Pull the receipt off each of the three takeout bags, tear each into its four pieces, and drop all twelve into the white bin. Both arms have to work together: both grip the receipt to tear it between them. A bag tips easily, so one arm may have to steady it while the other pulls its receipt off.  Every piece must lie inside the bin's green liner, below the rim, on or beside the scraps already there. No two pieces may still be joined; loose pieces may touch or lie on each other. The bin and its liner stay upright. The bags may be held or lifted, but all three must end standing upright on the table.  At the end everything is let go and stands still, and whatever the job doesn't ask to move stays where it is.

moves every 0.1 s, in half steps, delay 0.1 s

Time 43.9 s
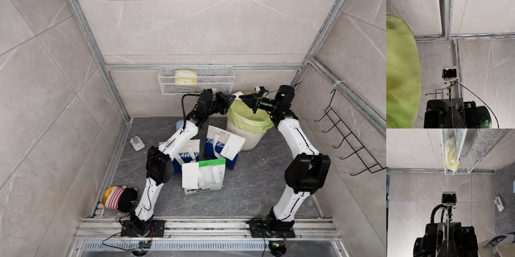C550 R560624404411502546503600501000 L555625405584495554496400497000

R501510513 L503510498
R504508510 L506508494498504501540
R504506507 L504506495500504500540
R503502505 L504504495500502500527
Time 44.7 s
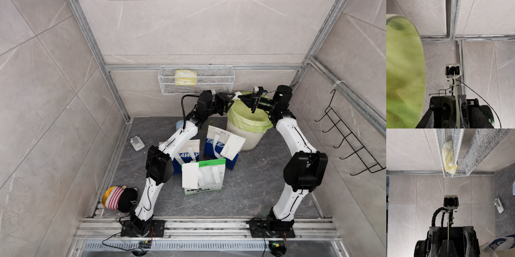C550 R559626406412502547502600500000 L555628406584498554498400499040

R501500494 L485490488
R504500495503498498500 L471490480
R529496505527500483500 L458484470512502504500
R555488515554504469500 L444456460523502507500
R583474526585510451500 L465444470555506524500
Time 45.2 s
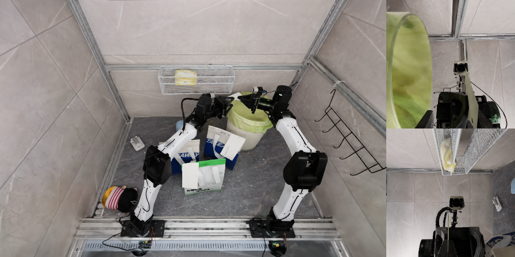C550 R560626406411502546505600504000 L553633403584500554500400499041

R595472530602512441500 L485436491582506541500
R584486525608508432500 L506432501607508551500
R572502521607504426500 L515442505617510559500
R549514514582500439500 L517482508605506559500
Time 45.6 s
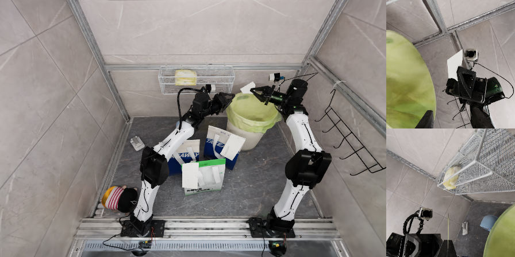C550 R576619412416501554533580550000 L552622401587493548515409461041

R533516508560498453500 L517512513590504557500
R513518501532496473500 L509526514557500542500
R503518498517496485500 L500520512533500526500
R499518498505496492500 L494514509514500515500
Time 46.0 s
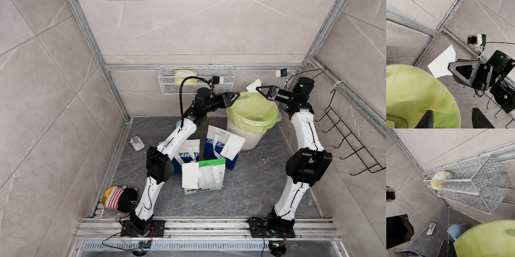C550 R582619414417502556550550571000 L556621401590494542531441426041

R499516498 L491504508507498507500
R499516498 L489502509
R499516498 L490502511
R497514499 L490502511
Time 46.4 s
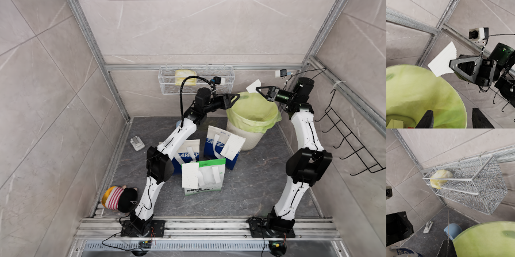C550 R582619414417503556550548572000 L556621401591495542532445423041

R497510499 L493500507
R500506500 L498502504
hold
hold
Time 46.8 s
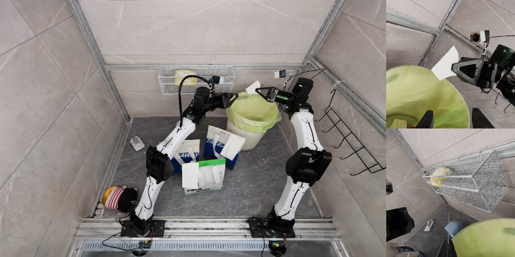C550 R582621413416504555549549572000 L555621402590496543533445424041

hold
hold
hold
hold
R500498500500500500540
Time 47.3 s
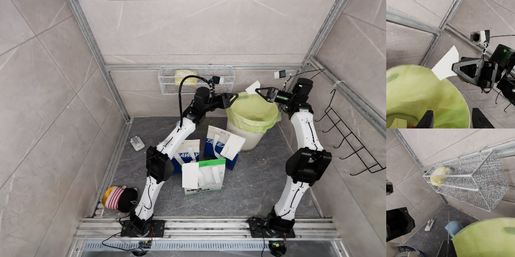C550 R582621413416504555549549572000 L555622402590496543534445424041

R500498500500500500540
R500498500500500500527
hold
hold
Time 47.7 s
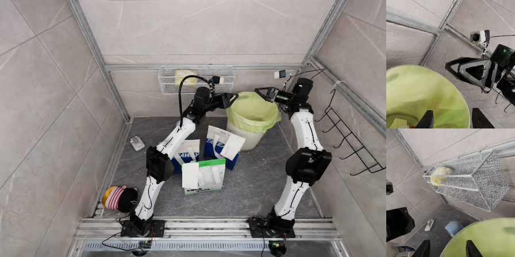C550 R582621413416504555549549572039 L555621402590496543534445424041

hold
R499508479504498495491
R497518462509496492491
R496530411515494486493
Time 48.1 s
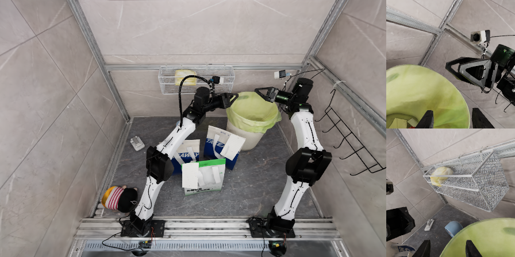C550 R582622413416505554549549572035 L555621402590496543533444424041

R494518359525494480500
R484494321532496483500
R472478305534496486500
R466510321525498494500
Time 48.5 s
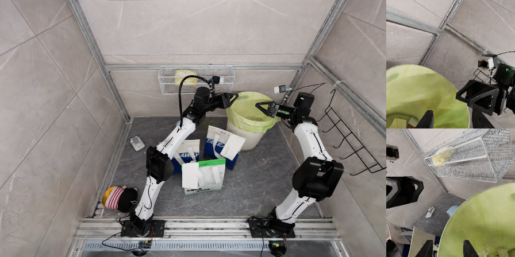C550 R582632394416509554551547572033 L555621402590496543533444424041

R469550349513500501500
R478600386506500506500
R487628411500498507500
R485640424503496505500
